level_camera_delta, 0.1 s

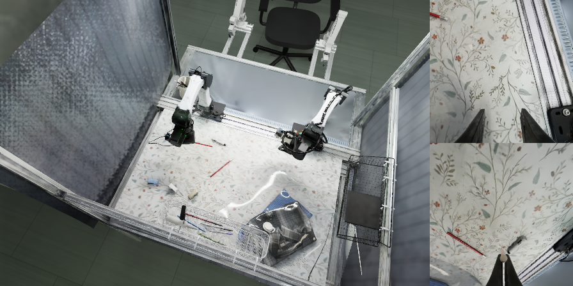R -126 1297 664, 12 99 5, -8 -4 100, 5. L 362 1323 648, -50 82 27, 48 0 88, 38. Camera 1448, 0 89 45, 100 0 0

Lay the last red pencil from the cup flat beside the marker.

R517521474496503488496 L500500500500500500499
